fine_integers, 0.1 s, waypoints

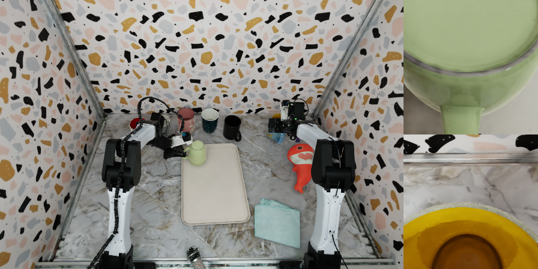R 610 -328 78, 70 0 -71, 0 -100 -1, 94. L 463 130 48, 3 -70 -72, -100 -6 2, 12. Camera -120 64 882, 64 -2 -77, -1 -100 1
61046,-32811,7753,-29006,51,-11921,9403,46294,13026,4775,18259,-17164,7226,1230

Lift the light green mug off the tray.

58628,-32757,10588,-28989,-60,-11928,9460,46314,13132,10097,18216,-17233,7321,0
